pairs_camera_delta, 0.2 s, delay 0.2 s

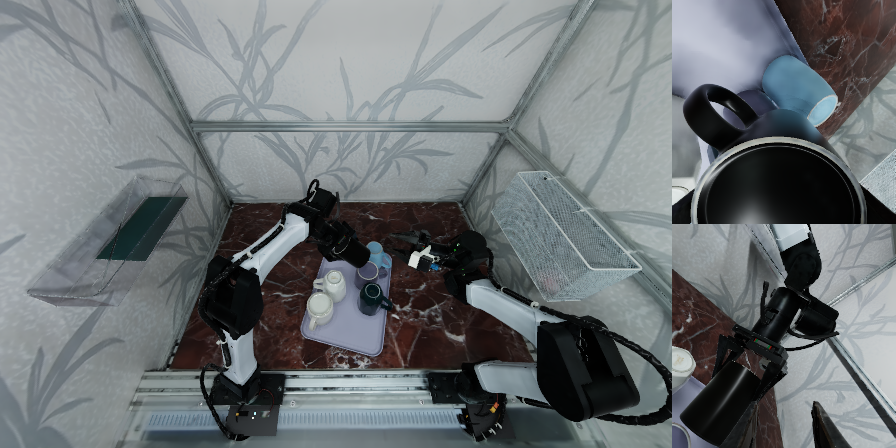R 154 51 630, -96 -24 13, 20 -94 -27, 37. L 37 79 751, 60 44 67, 64 -77 -6, 80. Camera 799, 0 -64 -77

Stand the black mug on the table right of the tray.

R: position x=+0 y=+0 z=+0 grip=-1 | L: position x=+13 y=-20 z=-55 rotation rx=-7.9 ry=+13.9 rz=-17.4 grip=-41
